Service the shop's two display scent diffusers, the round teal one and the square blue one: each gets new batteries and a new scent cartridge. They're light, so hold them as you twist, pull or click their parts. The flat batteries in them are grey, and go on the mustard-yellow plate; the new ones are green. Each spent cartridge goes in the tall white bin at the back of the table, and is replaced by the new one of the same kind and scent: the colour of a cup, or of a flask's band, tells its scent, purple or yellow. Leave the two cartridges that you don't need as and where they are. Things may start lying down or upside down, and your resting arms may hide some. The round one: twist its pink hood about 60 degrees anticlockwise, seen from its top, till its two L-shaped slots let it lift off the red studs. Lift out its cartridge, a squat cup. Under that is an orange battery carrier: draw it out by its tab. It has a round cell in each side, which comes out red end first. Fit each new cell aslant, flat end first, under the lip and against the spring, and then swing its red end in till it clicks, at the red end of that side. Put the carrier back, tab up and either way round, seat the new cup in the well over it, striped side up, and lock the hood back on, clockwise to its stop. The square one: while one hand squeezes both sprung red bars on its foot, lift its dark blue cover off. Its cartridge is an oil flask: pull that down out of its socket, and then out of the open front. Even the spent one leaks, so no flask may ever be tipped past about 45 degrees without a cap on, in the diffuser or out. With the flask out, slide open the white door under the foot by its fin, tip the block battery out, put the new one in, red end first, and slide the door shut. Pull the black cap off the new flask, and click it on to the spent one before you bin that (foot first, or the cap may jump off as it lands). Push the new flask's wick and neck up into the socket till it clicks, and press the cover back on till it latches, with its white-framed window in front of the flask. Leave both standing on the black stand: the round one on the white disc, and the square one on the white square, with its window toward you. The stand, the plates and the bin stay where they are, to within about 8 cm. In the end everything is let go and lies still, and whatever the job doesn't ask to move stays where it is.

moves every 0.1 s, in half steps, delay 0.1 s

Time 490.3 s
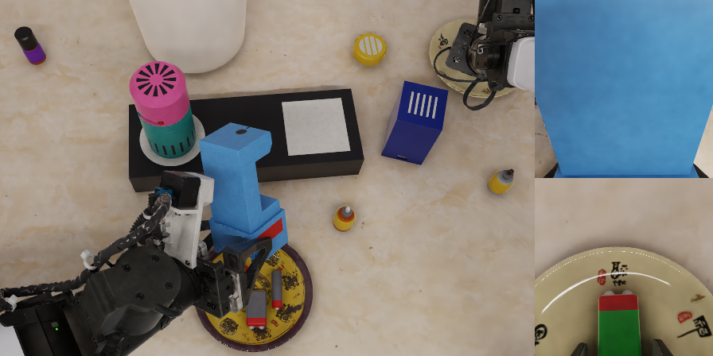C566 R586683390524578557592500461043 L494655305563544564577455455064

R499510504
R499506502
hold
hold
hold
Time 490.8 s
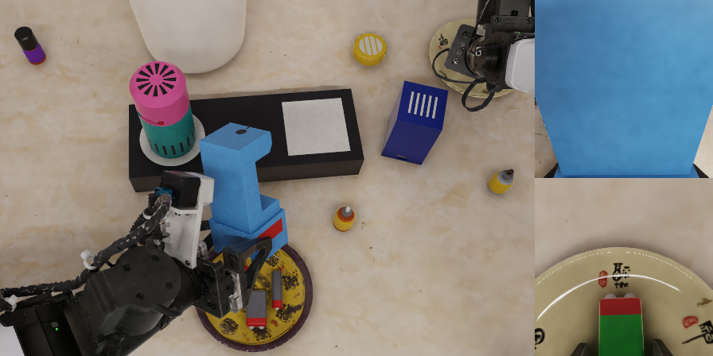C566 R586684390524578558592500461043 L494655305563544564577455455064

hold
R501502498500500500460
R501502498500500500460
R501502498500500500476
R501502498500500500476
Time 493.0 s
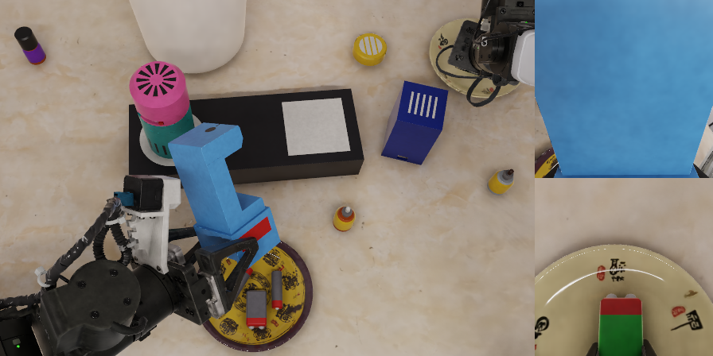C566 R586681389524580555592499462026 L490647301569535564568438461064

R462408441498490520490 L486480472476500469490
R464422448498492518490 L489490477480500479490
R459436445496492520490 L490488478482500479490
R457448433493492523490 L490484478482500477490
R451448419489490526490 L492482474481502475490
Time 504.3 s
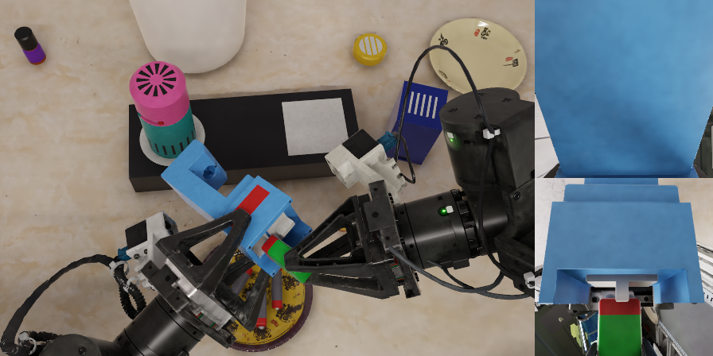C566 R505621286408535483538591485026 L498626296569484570462409516064

R489508509
R483512513
R480516517
R484514511
R486512512
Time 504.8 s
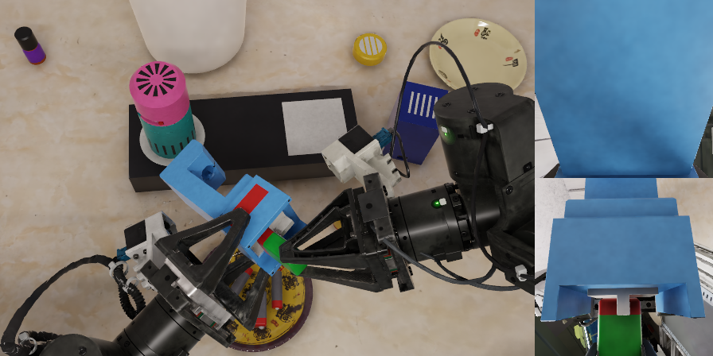C566 R504622288407534484537591482026 L498626296568484571463409516064

R483512513 L505498497
R483514513 L506498496
R480516517 L506496494501506498490
R480516517 L509494492501508498490
R479516518 L511494491501508498490
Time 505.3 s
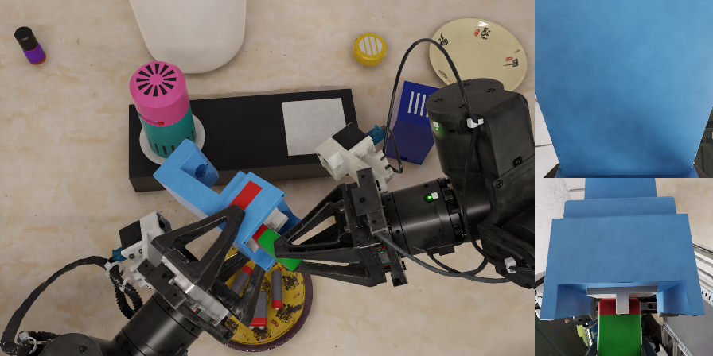C566 R502622289407533482536591481026 L496627297566485573463409515064

R482514517 L512494489501510496490
R484512518506500500490 L513492487503510497490
R486512518507502498490 L513492487503510497490
R486512518509502499490 L513492487503510497490
R487512521509504499490 L513492487503510497490
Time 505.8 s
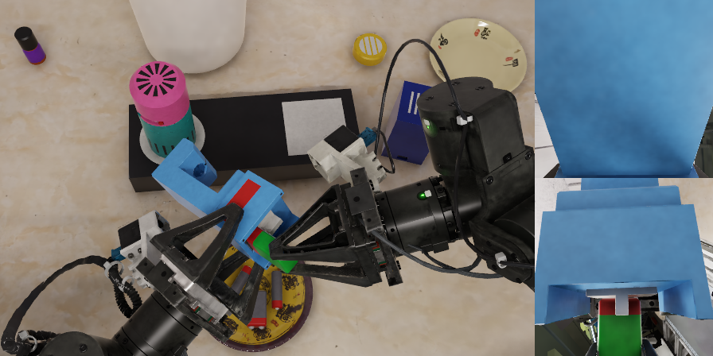C566 R502623289407532479536591479026 L496627298566486574463409515064

R487512521509504497490 L513492487503510497490
R487512521509504497490 L512492489503508497490
R487514521509506497490 L512492489503508499490
R487516521509506497490 L512496489503508499490
R487516521509506497490 L512496489503508499490
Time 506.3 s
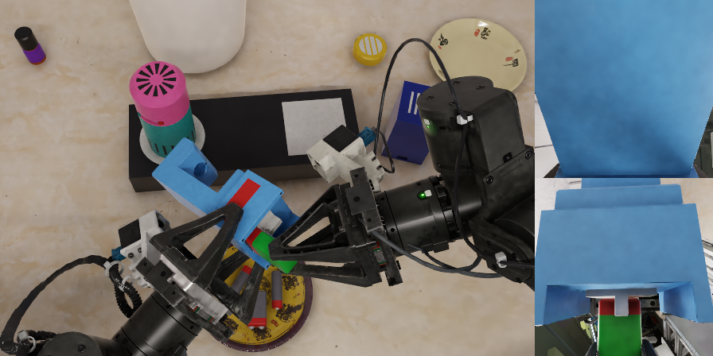C566 R501622288407531479536591480026 L496627298566485574462409515064

R488516523509506497490 L512496489503508499490
R488516523509506497490 L512496489502508501490
R488516523509506497490 L510496489502508501490
R488516523509506497490 L510496489502508501490
R488516523509506497490 L510496489502508501490
R488516523509506497490 L512496489502508501490
R488516523509506497490 L510496489502508501490
R494512517509506497490 L510496489502508501490
R503508509509506497490 L512496489502508501490
R507506504509506497490 L510496489502508501490
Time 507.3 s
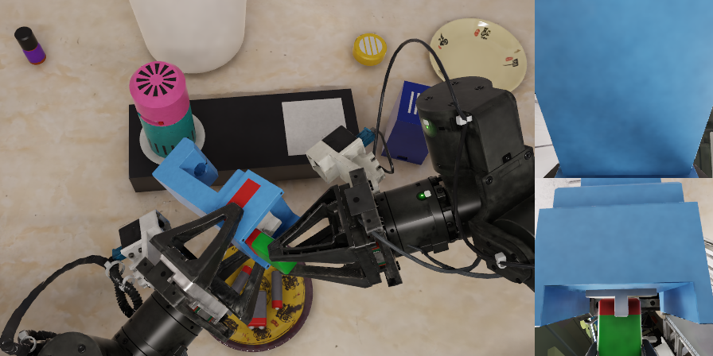C566 R502622288408531478536591480026 L496627298566484573461409515064

R510504501509506497490 L509498490502506501490
R508506501509504497490 L503500497
R504510508509504497490
R504512508509504497490 L495504509497494501490
R506510508509504497490 L492504512497492501490
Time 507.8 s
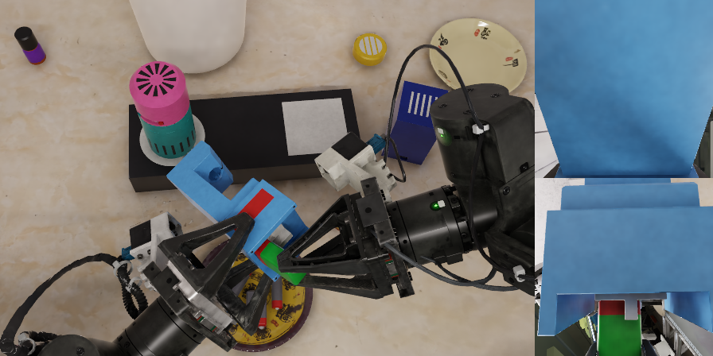C566 R503621285408532479536591480026 L499626295571483568462409517064

R509508503508506496490 L492504512497492501490
R509508503507504498490 L491504514497490501490
R507508504505504497490 L489502515497490501490
R504512506 L486504516497488501490
R504514508 L486506516497488501490
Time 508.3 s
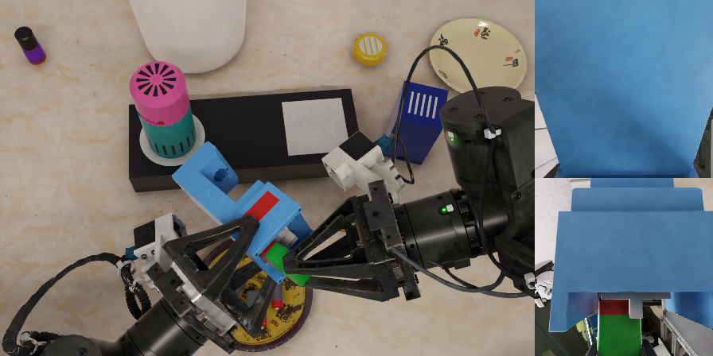C566 R504620285407533481536592482026 L500626294573483567463409517064

R502512507 L487504515498490499490
R503512505 L487504513498492499490
R501512503 L491504510498494499490
R501512503 L494502506
R501510503 L494502504
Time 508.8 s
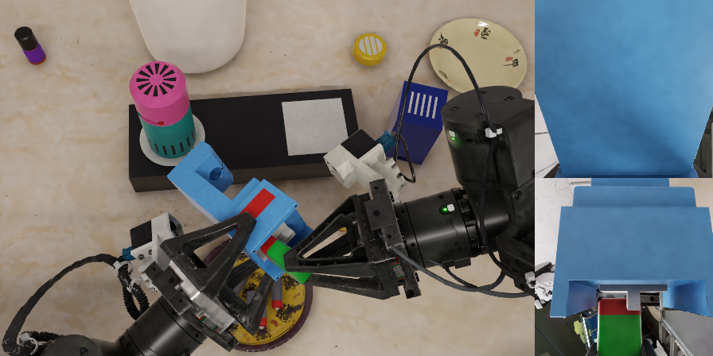C566 R505620286407533482536592483026 L499626295571484569463409517064

R500508500 L497502503
R500506500
R500506500
hold
hold
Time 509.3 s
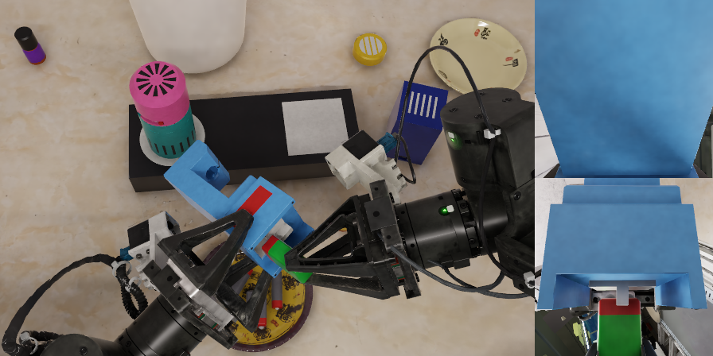C566 R505621286408534483537591483026 L498626296570484570462409516064

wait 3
R495500503
R489504507
R486504510
R484502511
R482502515 L502500494
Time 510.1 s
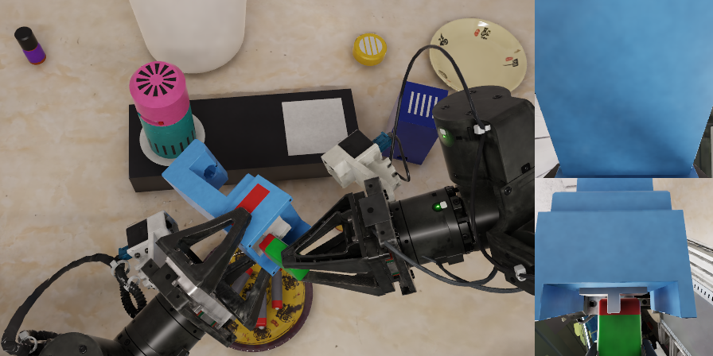C566 R504623287408534482538591482026 L498626296569484571462409517064

R482502517 L504498493
R484502518 L504498495
R484500518 L507494492
R481502519 L509494490503506499490
R480502521 L510492489503508499490
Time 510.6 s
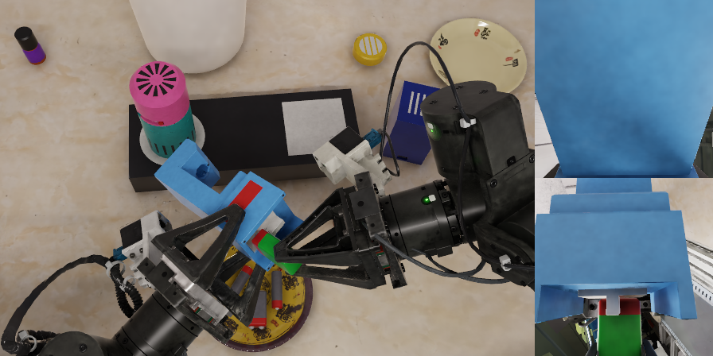C566 R503624288408534481537591481026 L496627298567485573462409516064

R482500517 L513492487503508499490
R486500516507504498490 L513490487503510499490
R488498517507504498490 L513490485503510497490
R487498519509504499490 L513490485503510497490
R487498519509504499490 L513490485503510497490
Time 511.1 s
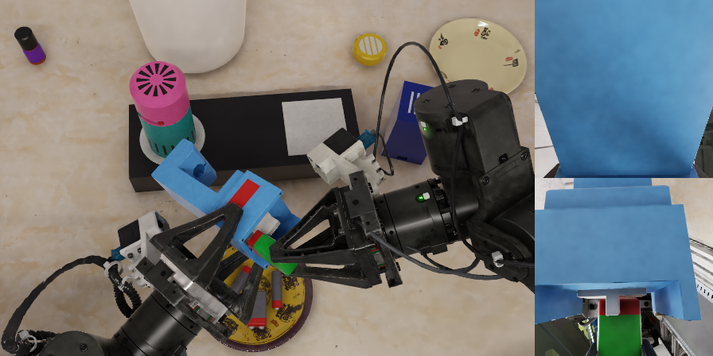C566 R502624288408533479537591480026 L496628298566486574463409516064

R489498520509506499490 L513490487503510497490
R491496522509508497490 L513490487503510497490
R491496522509508497490 L513490487503510497490
R491496522509508497490 L513488485503510497490
R491496522509508497490 L513488487503510497490
R491496522509508497490 L513490487503510497490
R493496523509508497490 L513490487503508497490
R493496523509508497490 L513490487503508497490
R499492516509508497490 L513490487503508497490
R505488510509508497490 L513490487503508497490
R505488510509508497490 L513490487503508497490
R509488505509508497490 L512490489503508497490
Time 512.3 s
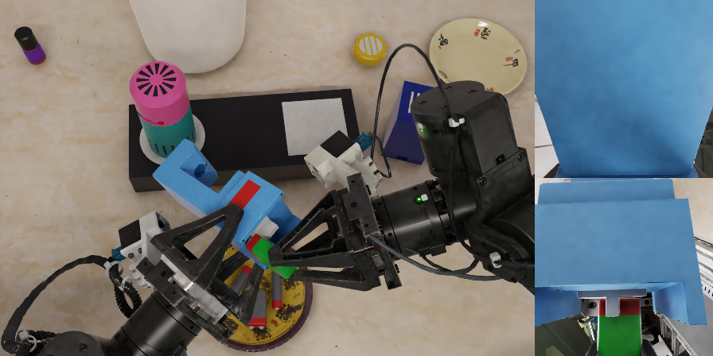C566 R502624287408532477537591480026 L496627297567485573462409516064

R509488503509508497490 L508494494
R510488501509506497490 L505496497
R512490502509506497490
R511490504509508497490 L498504506
R514488502509508499490 L497504509499494504490
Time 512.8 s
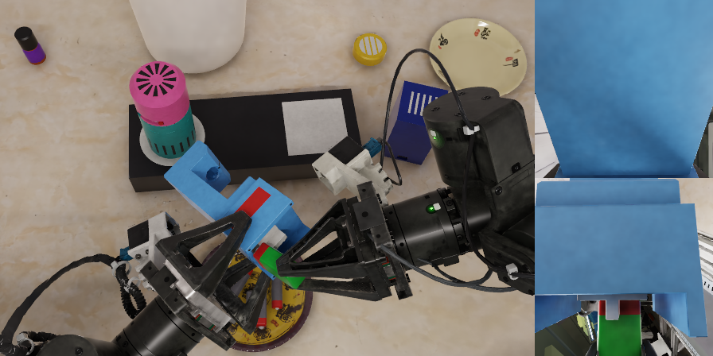C566 R503623285408533477537591481026 L498626295571483569461409517064

R513488504507506498490 L494506511499492504490
R511492506507506498490 L492508512499492504490
R508494507505506497490 L489512513497490503490
R506494508504506499490 L489512515497490503490
R506494508504506499490 L487510513497490503490
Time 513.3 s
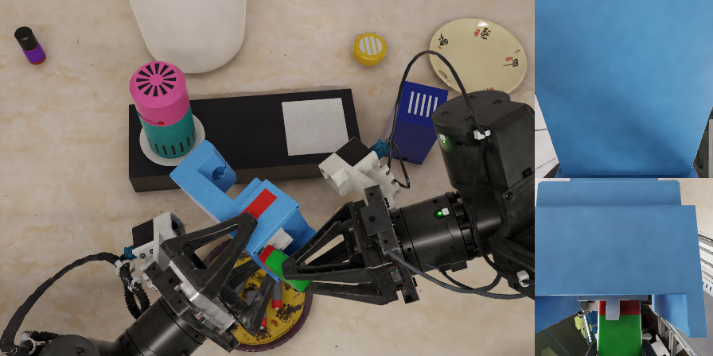C566 R504622284408534479537591482026 L499625294572482567462409517064

R506492508504504499490 L487510513497490503490
R506492508504504499490 L487510513497490503490
R504492506 L490506511497492501490
R502490501 L491504510497494501490
R501490498 L492504506
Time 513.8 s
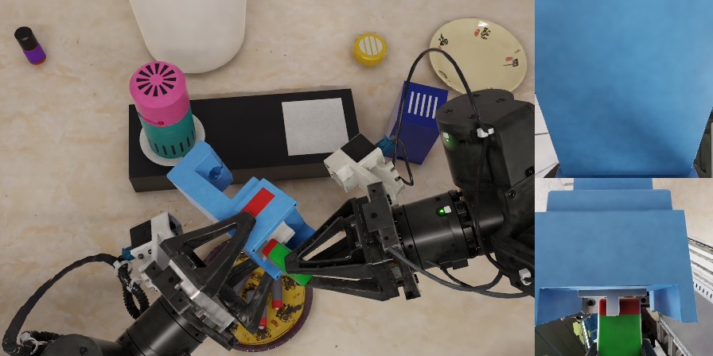C566 R505623286408535482538591482026 L499626295571483569462409517064

R499490496 L494502506
R499490496 L494502504
R499494496 L495502503
R499496496
R499498496
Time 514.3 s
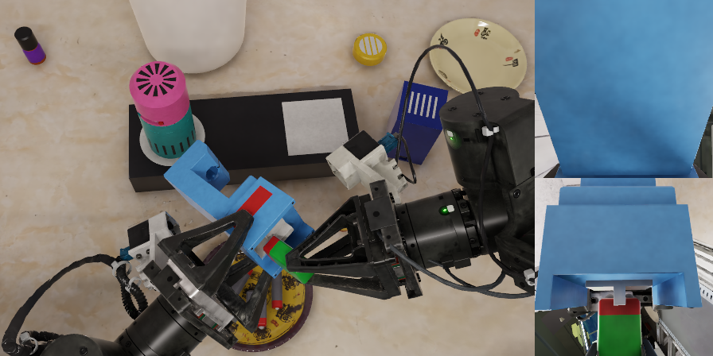C566 R505622286408535483538591483026 L498626296570484570463409516064

R499498496
R499498496
R499498496
hold
hold
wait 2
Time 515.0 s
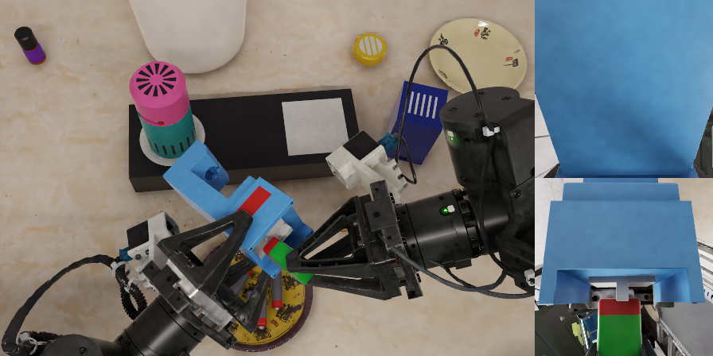C566 R505621286408535482538591483026 L498626296570484570463409517064

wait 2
R497504497
R495508496
R495508496
R496508499
R496512499
R498512499
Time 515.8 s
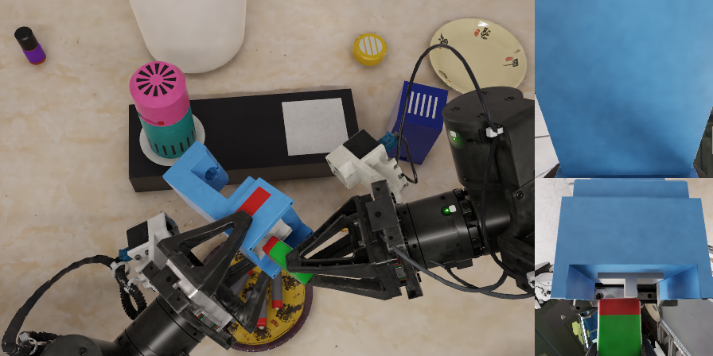C566 R505620285408534482537592484026 L498626296570484570463409517064

R498514499
R498514499
R498514499
R498512499
R500508500
R499506502
